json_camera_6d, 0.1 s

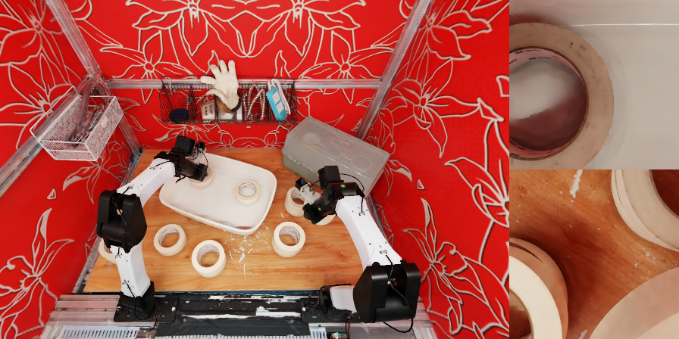R 196 159 819, -20 39 90, 81 -44 38, 25. L -234 14 971, 15 17 97, 94 27 -20, 50. Camera 880, 0 -65 -76
{"right": {"position": [0.196, 0.159, 0.819], "rotation": [-0.547, -0.805, 0.230, 0.812, -0.444, 0.379], "gripper": 0.025}, "left": {"position": [-0.234, 0.014, 0.971], "rotation": [0.292, -0.948, 0.124, 0.944, 0.265, -0.197], "gripper": 0.050}}

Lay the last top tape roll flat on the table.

{"right": {"position": [0.244, 0.202, 0.813], "rotation": [-0.581, -0.792, 0.188, 0.781, -0.478, 0.401], "gripper": 0.011}, "left": {"position": [-0.232, 0.017, 0.971], "rotation": [0.299, -0.943, 0.143, 0.939, 0.264, -0.220], "gripper": 0.050}}
